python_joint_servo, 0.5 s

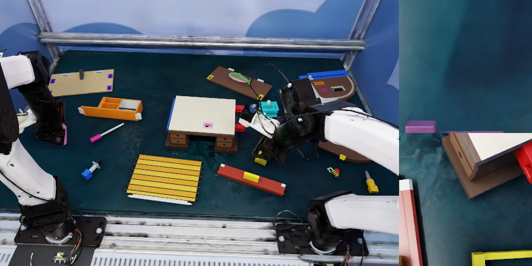R joints 21 58 33 -34 -16 -38, 211 -176 82, 34 42 -84, 87 -49 11, 41. L joints 17 83 53 -50 -1 -91, 255 383 69, 15 6 -99, 94 29 16, 68. Camera -296 -34 686, 67 3 -74, 4 -100 0
right.servo_j([0.362, 1.013, 0.576, -0.594, -0.277, -0.658])
right.gripper.move(0.041)
left.servo_j([0.297, 1.441, 0.928, -0.878, -0.013, -1.580])
left.gripper.move(0.068)

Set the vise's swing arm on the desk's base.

right.servo_j([0.480, 0.927, 0.497, -0.372, -0.308, -0.475])
right.gripper.move(0.042)
left.servo_j([0.174, 1.304, 0.867, -0.734, 0.244, -1.536])
left.gripper.move(0.026)
